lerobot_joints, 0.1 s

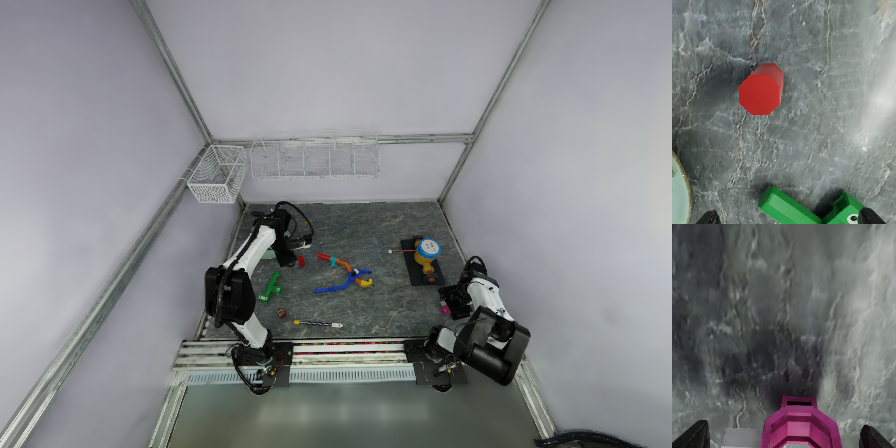R joints -33 70 36 -56 0 45, 142 -395 31, 1 -1 -100, -98 -20 0, 70. L joints -10 98 82 -68 3 56, 322 235 124, 6 -8 -99, -92 -39 -3, 62. Camera -108 38 889, 62 0 -78, -2 -100 -1
{"right_j1.pos": -33.4, "right_j2.pos": 70.2, "right_j3.pos": 36.0, "right_j4.pos": -55.9, "right_j5.pos": 0.2, "right_j6.pos": 44.8, "right_grip.pos": 75, "left_j1.pos": -10.3, "left_j2.pos": 97.9, "left_j3.pos": 82.0, "left_j4.pos": -68.5, "left_j5.pos": 3.3, "left_j6.pos": 56.1, "left_grip.pos": 66}

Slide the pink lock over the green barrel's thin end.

{"right_j1.pos": -33.4, "right_j2.pos": 70.2, "right_j3.pos": 36.0, "right_j4.pos": -55.9, "right_j5.pos": 0.2, "right_j6.pos": 44.8, "right_grip.pos": 76, "left_j1.pos": -5.4, "left_j2.pos": 93.1, "left_j3.pos": 74.7, "left_j4.pos": -64.1, "left_j5.pos": 4.2, "left_j6.pos": 52.2, "left_grip.pos": 66}
